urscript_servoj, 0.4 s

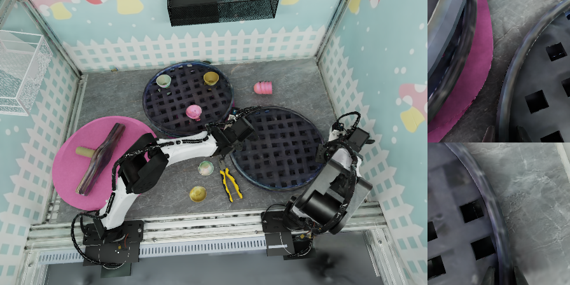R joints -43 75 32 -20 -13 -23, 228 -472 38, 47 -15 -87, -31 -95 0, 17. L joints -61 130 96 -25 -26 -34, 332 -131 38, 61 -18 -77, -30 -95 -1, 18. Camera -139 -50 899, 46 -1 -89, -6 -100 -2
servoj([-0.7529, 1.3089, 0.5578, -0.3469, -0.2324, -0.4020]) # right
rq_move(207) # right
servoj([-1.0679, 2.2686, 1.6795, -0.4331, -0.4537, -0.6017]) # left
rq_move(206) # left

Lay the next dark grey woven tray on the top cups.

servoj([-0.7513, 1.2722, 0.6276, -0.4648, -0.2337, -0.4006]) # right
rq_move(245) # right
servoj([-1.0659, 2.2446, 1.7370, -0.5163, -0.4485, -0.6014]) # left
rq_move(243) # left
